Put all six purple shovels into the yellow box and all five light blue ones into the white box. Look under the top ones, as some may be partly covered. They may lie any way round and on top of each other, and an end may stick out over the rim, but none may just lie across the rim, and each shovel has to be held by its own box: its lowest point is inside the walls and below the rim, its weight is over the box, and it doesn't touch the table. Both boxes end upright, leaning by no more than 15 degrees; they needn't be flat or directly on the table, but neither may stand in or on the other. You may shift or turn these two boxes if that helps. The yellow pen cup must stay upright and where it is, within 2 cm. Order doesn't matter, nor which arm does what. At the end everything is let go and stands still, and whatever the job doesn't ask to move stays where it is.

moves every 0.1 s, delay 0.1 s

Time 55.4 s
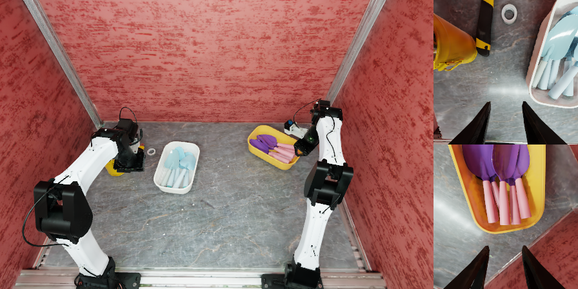C551 R592693397494598519571491570048 L426693372499598518600500504048

done
